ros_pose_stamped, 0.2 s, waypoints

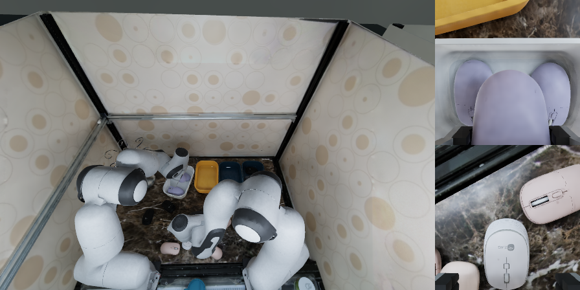R 159 77 79, 4 -1 -100, 47 88 1, 77. L 524 161 110, 6 20 -98, -96 27 0, 57. Camera -91 -49 1128, 66 -4 -75, -3 -100 3
right_pose: {position: {x: 0.1589, y: 0.0766, z: 0.0785}, orientation: {x: 0.244, y: 0.969, z: -0.002, w: 0.020}}
right_gripper: {position: 0.0771}
left_pose: {position: {x: 0.5241, y: 0.1614, z: 0.1102}, orientation: {x: -0.600, y: 0.793, z: 0.061, w: 0.083}}
left_gripper: {position: 0.0571}

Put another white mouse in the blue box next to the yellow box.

right_pose: {position: {x: 0.1575, y: 0.0852, z: 0.0439}, orientation: {x: 0.249, y: 0.969, z: 0.002, w: 0.001}}
right_gripper: {position: 0.0780}
left_pose: {position: {x: 0.5242, y: 0.1616, z: 0.1103}, orientation: {x: -0.600, y: 0.793, z: 0.062, w: 0.083}}
left_gripper: {position: 0.0161}
